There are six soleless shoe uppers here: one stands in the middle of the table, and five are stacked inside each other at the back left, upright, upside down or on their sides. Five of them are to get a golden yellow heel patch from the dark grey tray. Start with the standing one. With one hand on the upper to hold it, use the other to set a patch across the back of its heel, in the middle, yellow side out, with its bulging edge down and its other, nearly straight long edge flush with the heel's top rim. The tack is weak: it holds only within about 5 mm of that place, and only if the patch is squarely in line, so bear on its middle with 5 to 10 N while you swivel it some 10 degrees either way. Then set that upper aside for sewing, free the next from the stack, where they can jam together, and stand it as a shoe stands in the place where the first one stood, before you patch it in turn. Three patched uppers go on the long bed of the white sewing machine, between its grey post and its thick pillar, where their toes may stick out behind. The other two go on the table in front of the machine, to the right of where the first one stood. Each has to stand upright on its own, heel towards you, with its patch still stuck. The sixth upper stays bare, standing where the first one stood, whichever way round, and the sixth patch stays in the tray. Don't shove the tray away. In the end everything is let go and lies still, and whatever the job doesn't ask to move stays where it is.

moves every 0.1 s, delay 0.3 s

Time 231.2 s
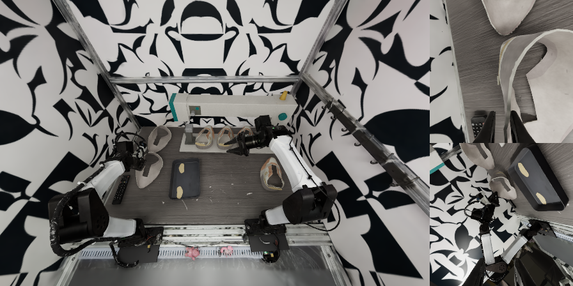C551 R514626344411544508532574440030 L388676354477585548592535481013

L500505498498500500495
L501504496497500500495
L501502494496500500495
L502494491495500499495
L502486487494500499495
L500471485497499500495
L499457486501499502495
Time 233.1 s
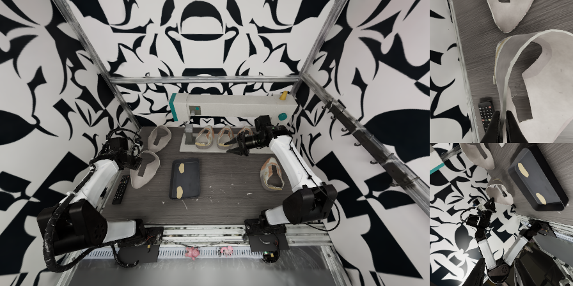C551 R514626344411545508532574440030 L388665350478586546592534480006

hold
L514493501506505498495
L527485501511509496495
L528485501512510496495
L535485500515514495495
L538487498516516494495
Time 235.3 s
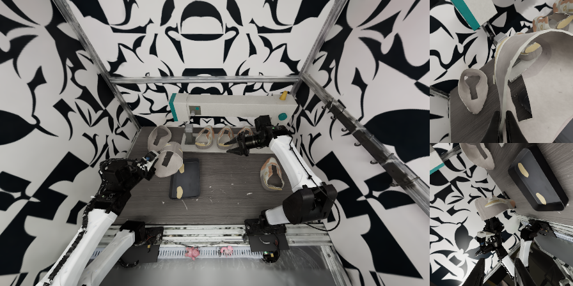C551 R514626344411545508532574440030 L430640340531535588577545455006

R500500499 L534475495519515495495
R499500497498500500500 L535471494521516494495
R500500497 L530476495518513495495
R492493494491497503500 L532473492520515495495
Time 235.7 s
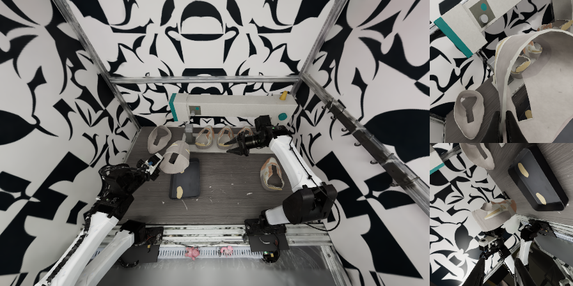C551 R514626344411545508532574440030 L439635338544522587572549452006

R485487491484495506500 L535470491522516494495
R485486493485496506500 L529476492518513495495
R483482492483496508500 L531474490519515495495
R482479491481496509500 L533473489521515495495
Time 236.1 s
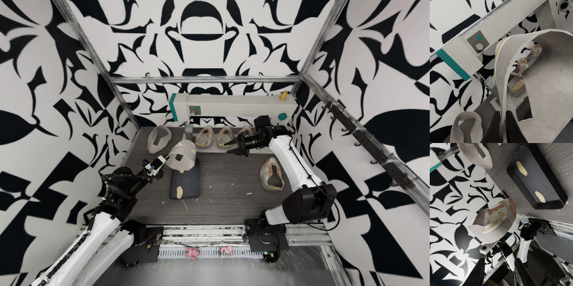C551 R513626344411545505532572438030 L448629336555506583568554451006

R484480493484496508500 L528478490518513496495
R484481493483496508500 L527479488518513496495
R486482493483497508500 L524480489517512496495
R486481493484497508500 L524478487518512495495
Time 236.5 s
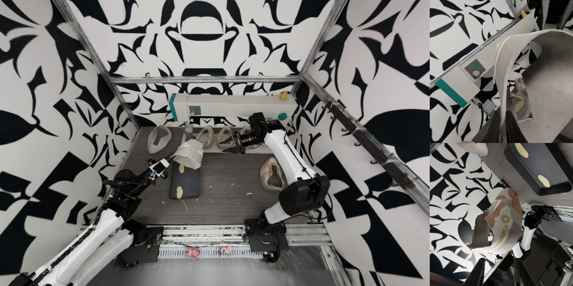C551 R508622343409540495532565431030 L457623334566492574564559450006

R489484494486498507500 L520483488515510496495
R490486496488498506500 L517488491512509497495
R491487498489498505500 L515493493509507498495
R491488499490498504500 L515498495507507499495
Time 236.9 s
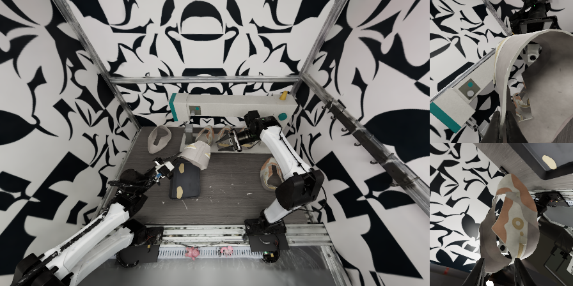C551 R504619341407535487532558425030 L465620332574482565559563450006

R492489498491498504500 L514499495506506499495
R493490498491499504500 L512498495506506499495
R494490498491499504500 L512497495505505499495
R493490499492499504500 L512497495505505499495
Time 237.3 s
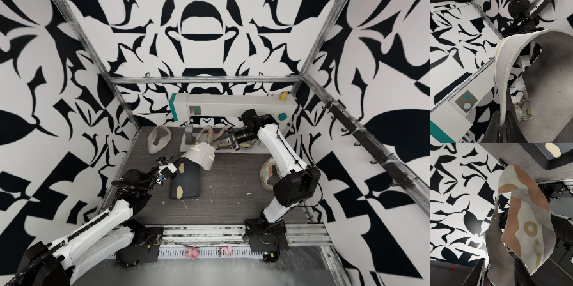C551 R501617341406531484532554422030 L469618331578478559557565450006

R494491499493499504500 L510497496505505499495
R496492499494499503500 L507496497505503499495
R497492499495499503500 L504495497504503499495
R498493500496499503500 L503493496504502498495
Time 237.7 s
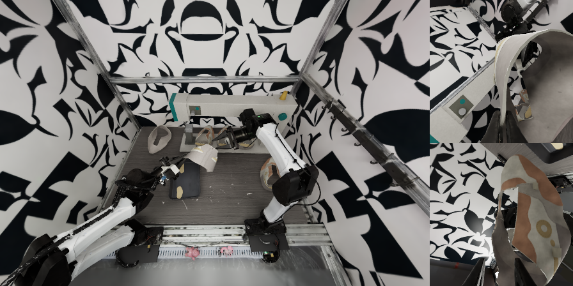C551 R500616341406529481532550419030 L472619330580478556554566449006

R498494499496499503500 L503493497504502498495
R498494499496499503500 L502493497504502498495
R499495499497500502500 L502495498503502499495
R499496499 L502497498
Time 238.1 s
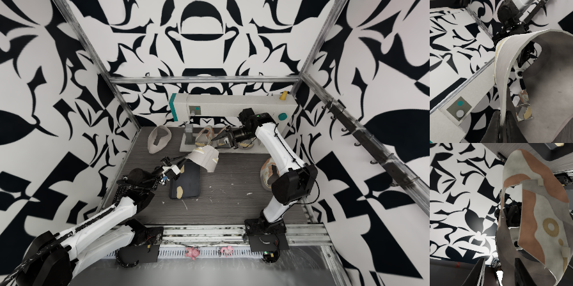C551 R499615341406529481532549419030 L473620330581477555554567449006

R500498499 L501498499
hold
hold
hold
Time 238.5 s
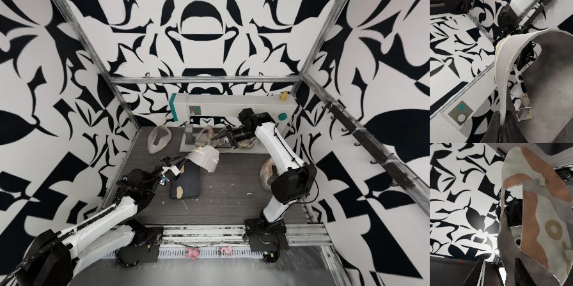C551 R499614341406526480531547417030 L473618330581475553554568450006

hold
R491498502505500502494
R481496505509501505494
R475496502508501505493
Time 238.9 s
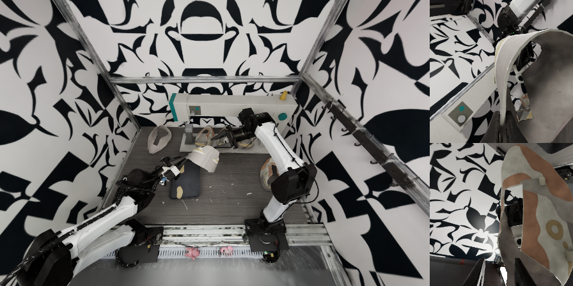C551 R499614341406526479531546417030 L473618329581475552553568450006

R475493499506502504500
R483490502506503503500
R486493503504504501500
R489497503503504500500
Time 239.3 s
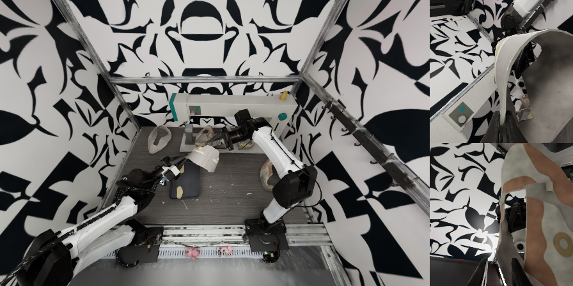C551 R493615340405524478531548418023 L473618329581474552554568450006

R489501501502504499500
R490501500502503499500
R494499502503504499500
R495499502503504499500
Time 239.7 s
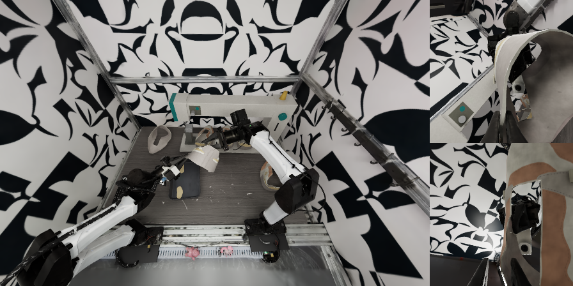C551 R488614339405522478530548417022 L473618329581474552554568450006

R496500500502503499500
R496501499502503498500
R498501500503503499500
R500501501503503499500
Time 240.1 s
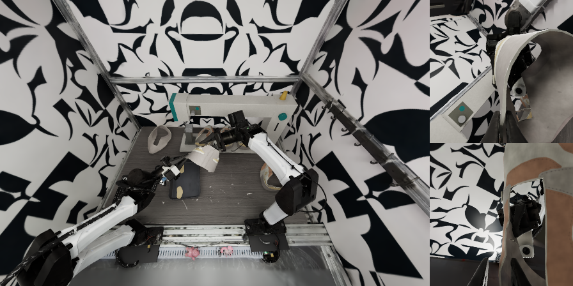C551 R486615338405522477530545416022 L473618329581475552553568450006

R501500501503503499495
R501500501503503499500
R501499501504502499494
R501499501504502499500
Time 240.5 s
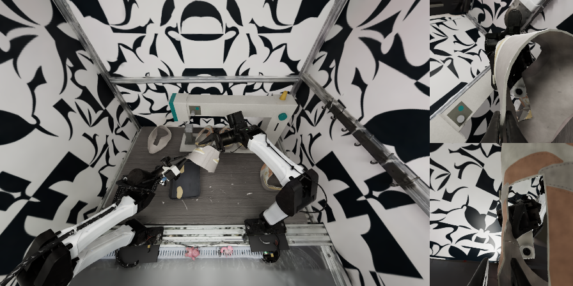C551 R485615337405522477531543415021 L473618329582475552553568449006

R501498501504502499484
R501498501504502500485
R500498501503501500500
R500499502
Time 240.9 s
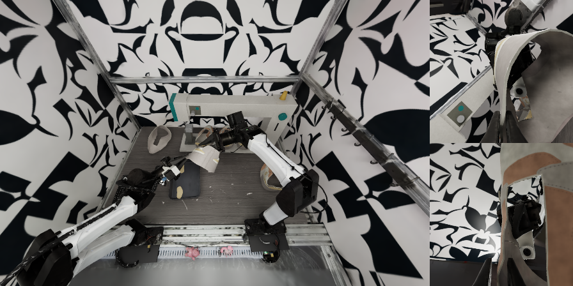C551 R485615337405523478530543415010 L473618329582475552553568449006

R500499502
R500499502
R500499502
R500499502
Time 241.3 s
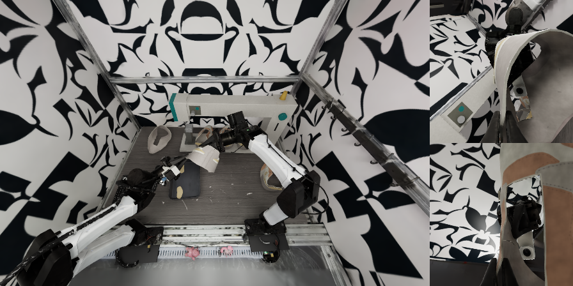C551 R485615337405523479530544415005 L473618329582475552553568450006

R500499502
R500499502
R500499502
R500499502
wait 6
L500501501499499499518
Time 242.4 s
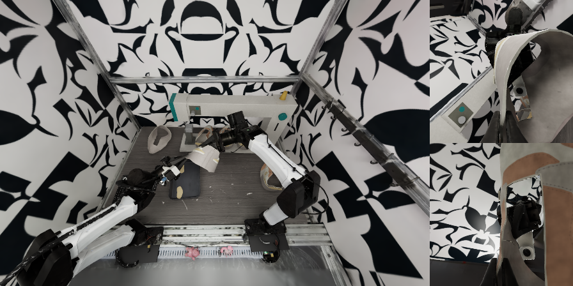C551 R485614337405523479530544416005 L473618329582475552553569450006

L500501501499499499518
L500501500499500500514
R500498497497499501496 L502504498
R500497496496498501496 L503505498
R500498496496498501496 L503505498
R500498497496499501496 L504506497500502502500
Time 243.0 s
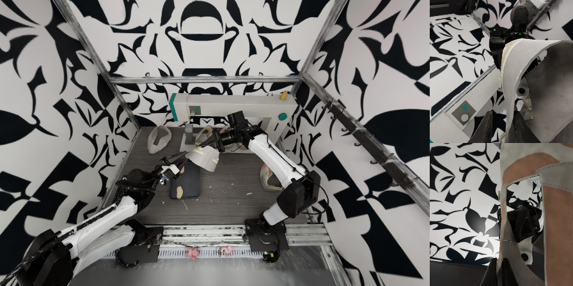C551 R485615338405526482529548417005 L472617330580473554556567451022

R500498496496499501496 L504506496500503503500
R500499497496499501496 L495510490499503503500
R500499497 L486514484499504503500
R501502497497499500496 L476520484497501503500
R502504496496499498496 L471527488493498503500
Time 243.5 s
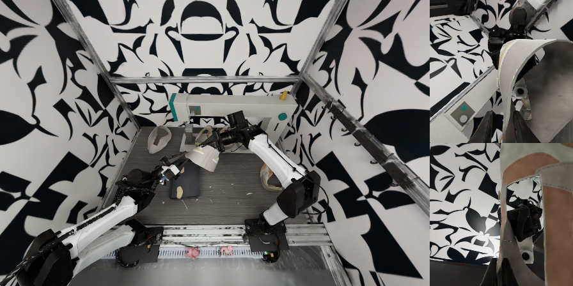C551 R485615338405525481529547417005 L473617329581473553555567450022

R510506502498501496496 L478536497485494504500
R518508509499503494496 L485544503479490504500
R519517513507506491496 L490545505474486504500
R517529515513509487496 L490546506471483504500
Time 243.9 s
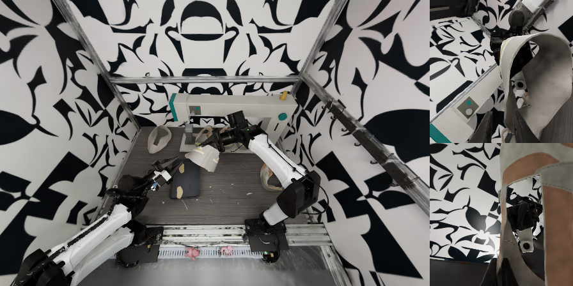C551 R485614337405524479530545416005 L465619325580473554555568452022

R513541510517510482496 L489545505470480504505
R514545506519512480496 L486544507470478504505
R515542503521513479496 L485540507471478505505
R515538502523513478496 L483536507471477505500
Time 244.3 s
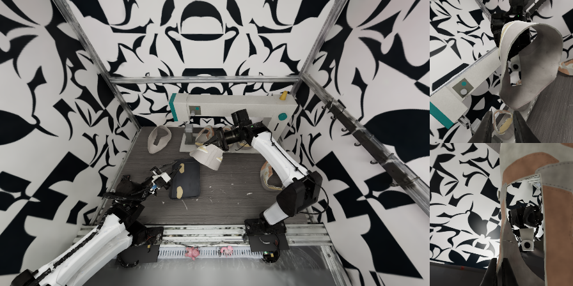C551 R490617340406530486528548417005 L462625323575484565560559446023

R514536505525513478496 L482532505473478504500
R515537509525514478496 L482530503475479503500
R516539511525515477496 L482531502475480503500
R517537513525515477496 L484530500476481503500
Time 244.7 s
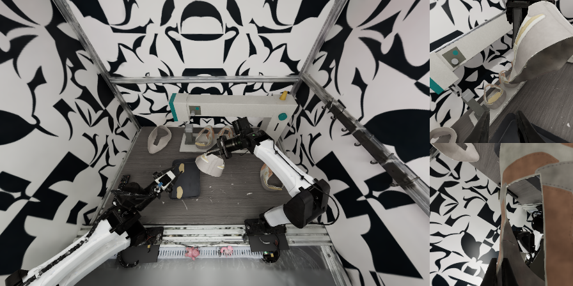C551 R493629339412548501529555422005 L461634322564506577567546442029

R517535513525515478496 L486530499475482503505
R519533515526516478496 L487530498475482502505
R519532515526516479496 L486529497475482502505
R520529516526517479496 L487528496476482501500
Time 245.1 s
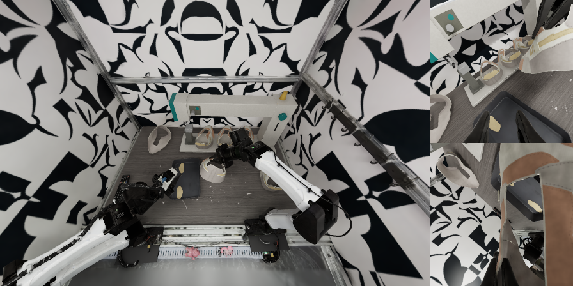C551 R496640337425563519534562429005 L459641321551526582575534443030

R520527517526517480496 L487527495476483501500
R521525517526517480496 L488527494476483501500
R519524516526517481496 L488526494475483501500
R517523515525516483496 L489526493475483501500
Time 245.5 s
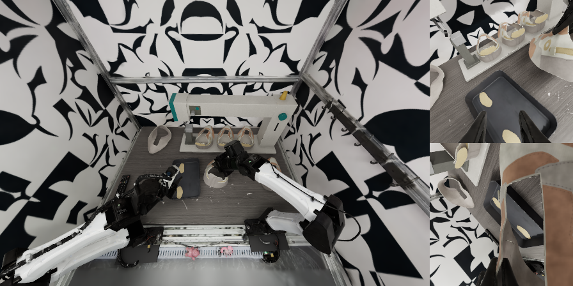C551 R500652335440571537540566437005 L457648321539546580582522447035

R513525514521514488496 L489526492475483500505
R510527513518512492496 L490526491475484500505
R509529513513509495496 L489527491474484500505
R507531512509507496496 L490524490475484500500
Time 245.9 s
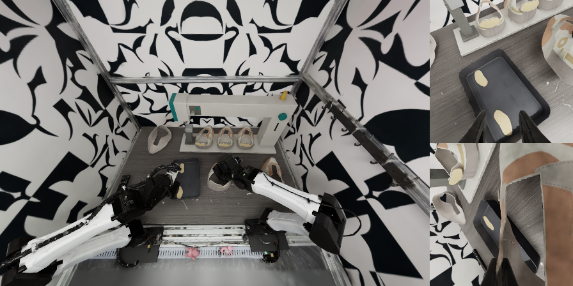C551 R502663334456573553548569445005 L456655320526565571589511457037

R507526512507506496496 L491524490474484500500
R507519511507506496496 L491525488474484500500
R508515510507505496496 L490525488474484500500
R510515508506505495496 L491525487474485500500
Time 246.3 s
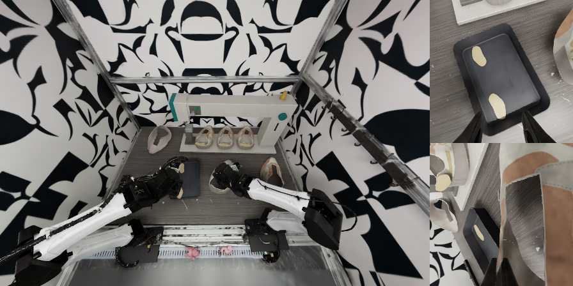C551 R503674334461572558549569447005 L455662319516581557595503470042

R510512507505505495496 L491524487473485501505
R510508507505505495496 L492524487473485501505
R509504508506505496496 L492523487473485501505
R510503508506505495496 L492522487474486501500
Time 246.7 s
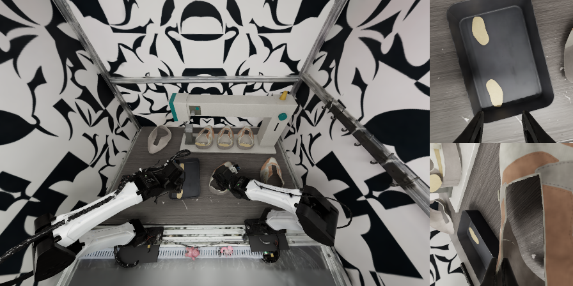C551 R503679334461572558549569447005 L453668318508592539599497486043

R511504507505505495496 L494523491476486500500
R511505507505505494496 L496525494479487499500
R510504506505504495496 L495526493484491500500
R508503505504503496496 L495524491489495501500
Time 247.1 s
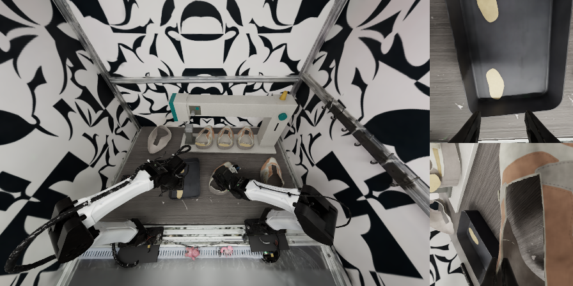C551 R503679334461571559548570447005 L452675318504598518600496502049

R506500504503502497496 L495520490493498502500
R504500503502502497496 L493520490494498503500
R502500501 L492520489493499503500
L492519490493499503500
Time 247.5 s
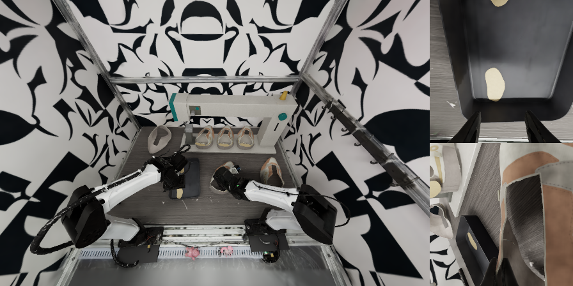C551 R504680335465570562549570448005 L452681319504600506599495512049

L492518490494499503500
L491517490494499504500
L491517490494499504500
L491515490494499504500
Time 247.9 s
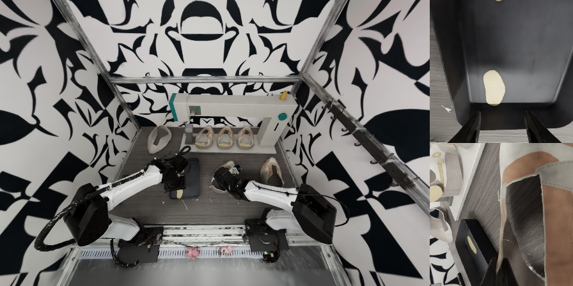C551 R505680336468570564549570448005 L452685319504600505599495512049

L491512490494499503500
L491510490495499503500
L491509490495499503500
L491509489494499504500
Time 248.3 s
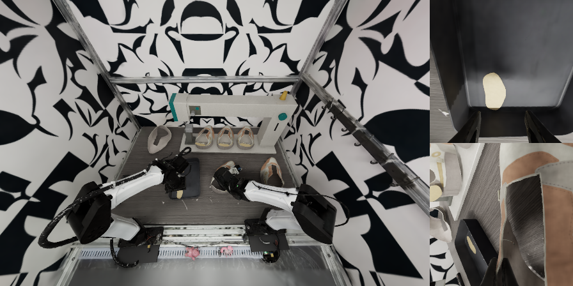C551 R505680336468570564550570448005 L452687319504600505599496513049

R499498500 L491508489494500504500
L491507490495500503500
L492505491496500503500
L495502494497500502500
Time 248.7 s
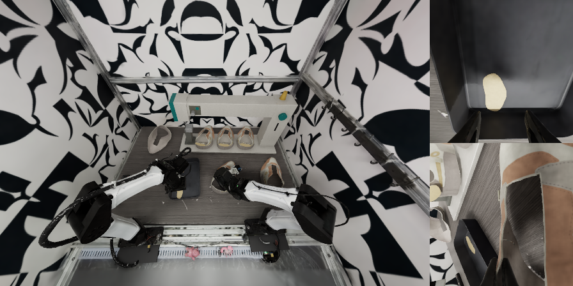C551 R506681336468570564550569448005 L452688318503600504599496513049

L499500497
hold
hold
hold
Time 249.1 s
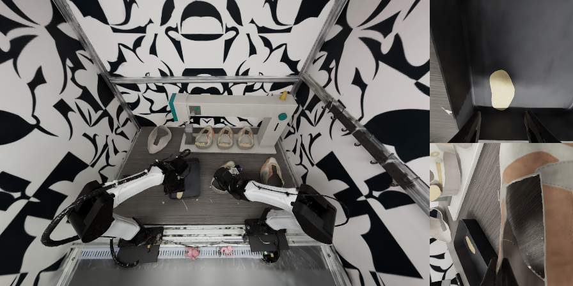C551 R506681336468570564550569448005 L450690316501600500599499514049

hold
L501499501
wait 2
L501499501
hold
L501499501
R500501500500500500514 L503507506502500499500
R501503500500500500511 L505516511503499498500
R501503500500500500509 L504521510502499498500
R501504499 L502523506
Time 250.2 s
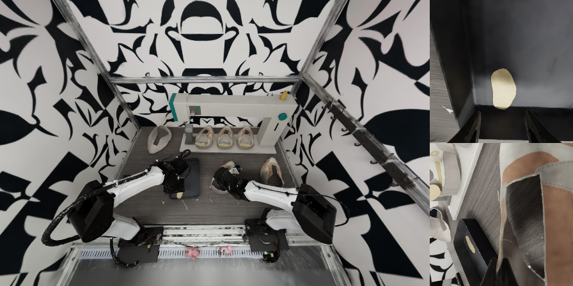C551 R505681335468571563550569448005 L450690316500600500599500514049

R502504499 L500521502
R502504499 L500519501
R502505499 L499516501501499500500
R502505499 L499514500
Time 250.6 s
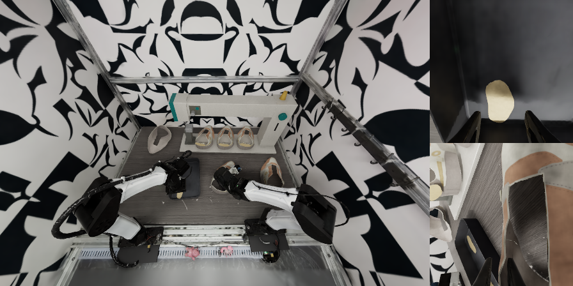C551 R505680336467570564550570448015 L451695317501600500599499514049

R502505499 L499509500
R502505498 L498508499500500500500
R503506498 L497508498500499500491
R503506498 L497507498500500500491
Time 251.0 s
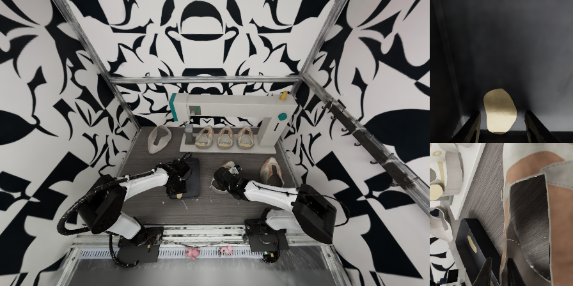C551 R505680336467570564549570449015 L451698317501600500599499514049

R503506498 L498508498500500500495
R503505498 L498508498
R502503499 L498507498
R501502499 L498507498
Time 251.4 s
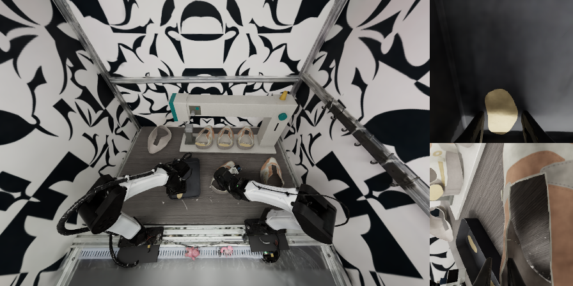C551 R505680336467570564549570449015 L450698317501600500599499514041

L498507498499499500489
L498507498499499500489
L498507498499500500493
L499505499
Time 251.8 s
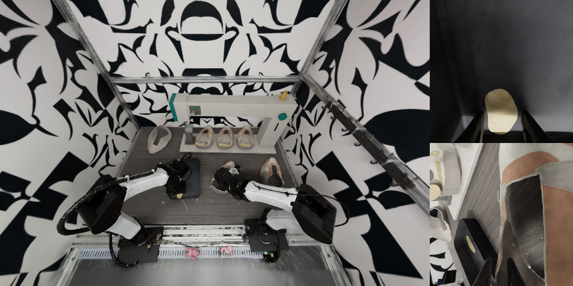C551 R505681336468570564550570448015 L450698317501600500599499514039

L499504499
L498504498
L499504498500499500492
L499504499500499500492
L499504499500500500493
L499504499
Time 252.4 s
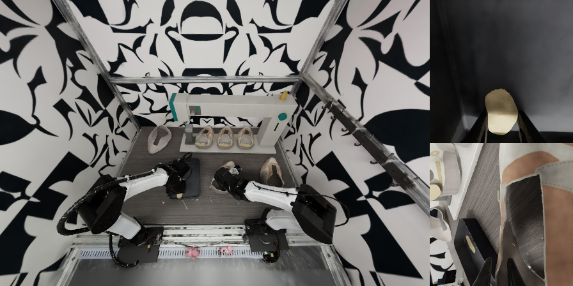C551 R505681336468570564550570448015 L450698317501600500599499514032

L498504498
R501501500500500499494 L496504495498500501490
R500501500500500499494 L495504493497500502490
R501501500500500499487 L492491491497500504490
R500501500500500500491 L489478491498501505490
L488464493502505508490
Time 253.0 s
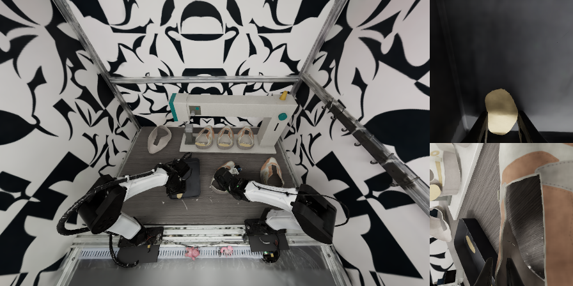C551 R505681335468570563550570448011 L450698317501600500599499514032

L490450499507510509490
L493450505510511508490
L499455506513515508490
L502461505515518509490
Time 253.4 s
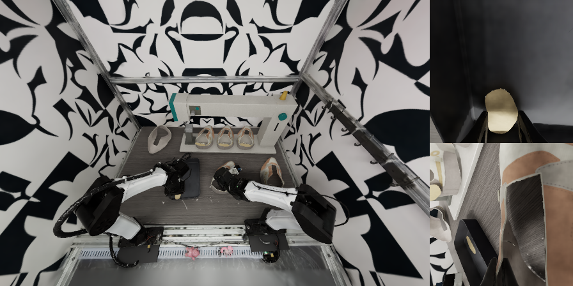C551 R505681336467570564550570449005 L448695315497600499599503513032

R501502499499500499496 L509468503517521509490
R501503497 L513472505519522508490
R501502495495498500496 L514476505519522508490
R500501494491497501496 L515479506519522507490
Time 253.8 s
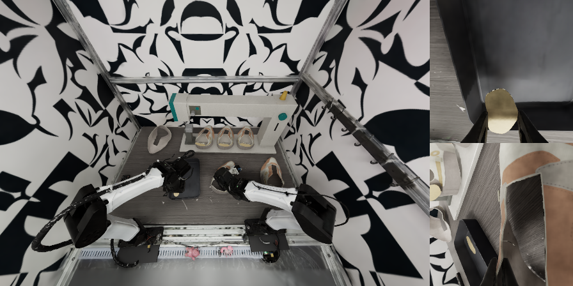C551 R505681336467570564550570449005 L450684316493599511600508498032

R500498496484496505496 L515480506520522507490
R499496498477494509496 L515481505520522507490
R503494507477497511496 L515481505520522506490
R504492514479499512496 L516481506520522506490
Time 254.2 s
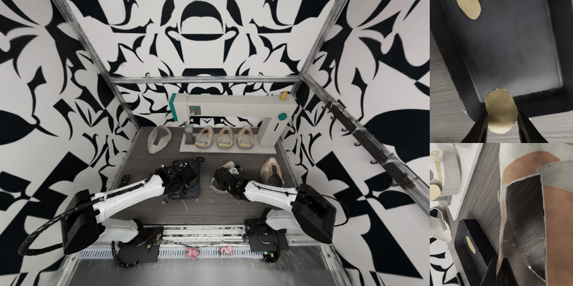C551 R505681336467571562549569447005 L456680314491596526596516476032

R501493511486499509496 L517480506520522505490
R498494505492499505496 L518479505520522505490
R496494500497498503496 L519478505521522505490
R496494500498498502497 L520478505521522504490
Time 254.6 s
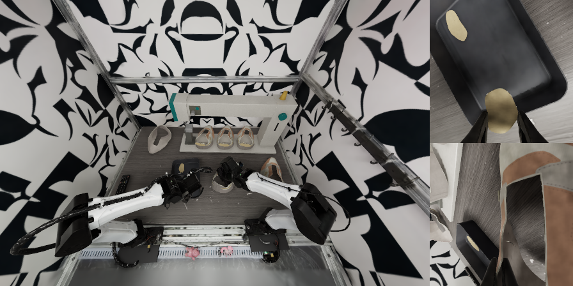C551 R508680340460579547542561433005 L461678313493591541586526456032

R496494501499499503496 L521478505521522504490
R497494501 L521477505521521503490
R497494502 L523475504521521503490
R497494502 L523475504521521502490
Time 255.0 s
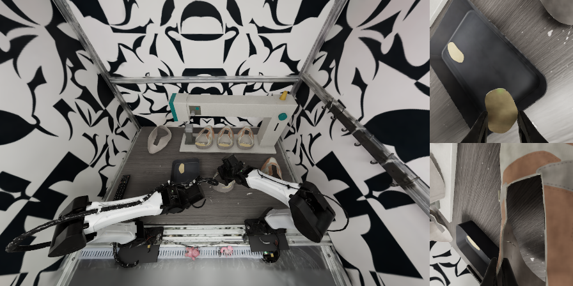C551 R508680340459580543542559431005 L467676311500584554571538441032

R497494503 L524474504521521502490
R498494504 L524475505521520503490
R498494505 L527474505522519503490
R498495505 L528474506523518503490
